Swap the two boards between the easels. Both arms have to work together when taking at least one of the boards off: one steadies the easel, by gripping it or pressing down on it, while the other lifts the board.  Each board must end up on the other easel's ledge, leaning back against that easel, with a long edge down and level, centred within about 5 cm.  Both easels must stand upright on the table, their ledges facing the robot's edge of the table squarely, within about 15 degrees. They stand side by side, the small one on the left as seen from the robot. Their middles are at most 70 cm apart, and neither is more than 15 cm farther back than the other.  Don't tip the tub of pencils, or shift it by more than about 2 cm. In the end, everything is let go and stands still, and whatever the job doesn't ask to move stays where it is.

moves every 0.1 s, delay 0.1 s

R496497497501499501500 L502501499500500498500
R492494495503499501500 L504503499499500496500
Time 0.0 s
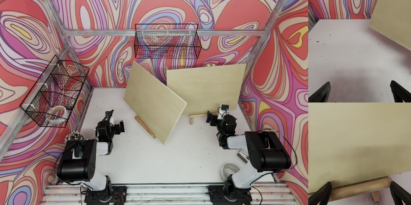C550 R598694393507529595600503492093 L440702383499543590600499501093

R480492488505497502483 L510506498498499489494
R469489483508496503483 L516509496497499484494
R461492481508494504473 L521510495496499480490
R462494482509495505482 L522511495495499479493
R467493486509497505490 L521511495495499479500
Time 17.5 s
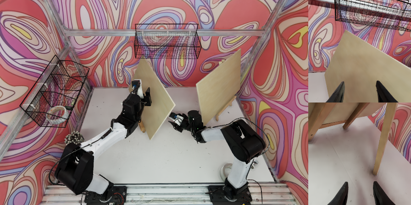C550 R526702390435541564550460577041 L491640396518503598598488483048

R498494535505514501500 L515469496512489512495
R502494527504512501500 L516472496512486513495
R504494522503511502500 L514478497510487512500
R504493517503508502500 L517478494509486512500
R503493511503507502500 L517476492509484513500
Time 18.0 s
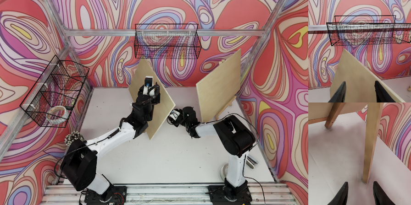C550 R525702398441540570557458571041 L501629392510489599599505490044

R503492508503505502500 L514480494507485511500
R503492508503505502500 L519483490506485512500
R502492508503504502500 L520486489504483513500
R502492508503504502500 L525489487502481513500
R501492507502504502500 L529494485501481514500
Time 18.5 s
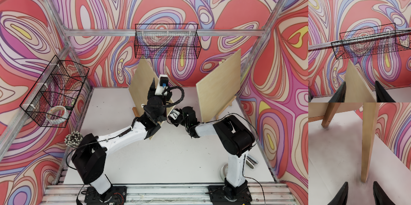C550 R525702399443540572558458569041 L512619387497479598598519507044

R501493505502503502500 L527503485498480514500
R500495503 L525510486495480514500
R500498501 L523518486492481513500
L519522488491483511500
L514522491491486510500
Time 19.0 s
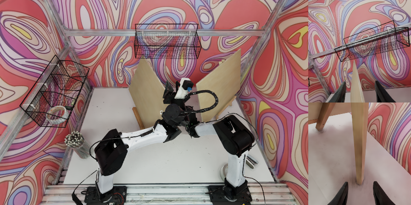C550 R526700401445537574561457567041 L525619380482479596591534524044

L511522494492488508500
L509521496493491507500
L510520497493493506500
L510520497494495506500
L511518498494496505500
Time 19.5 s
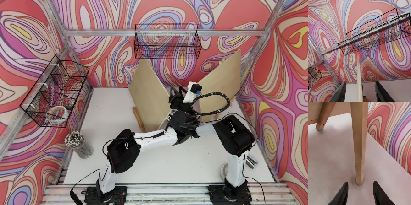C550 R526700401444537574561457567041 L528624378473483595586541532044

L510517499495497505500
L511517500495497505500
L511518500495497505500
L512519500495498505500
L511518501496499505500
